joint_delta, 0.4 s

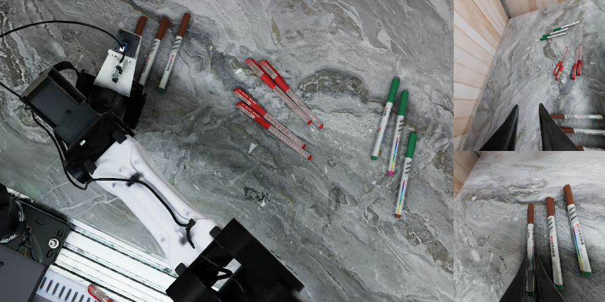R joints 72 151 122 -27 35 60, 287 244 15, 68 24 -69, 10 -96 -25, 11. L joints 0 117 95 -45 49 80, 457 173 160, 24 -76 -61, -96 -9 -26, 29. Camera 145 -10 746, 13 6 -99, 41 -91 0

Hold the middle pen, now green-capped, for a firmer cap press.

R501500500506502502513 L500500500500500500501
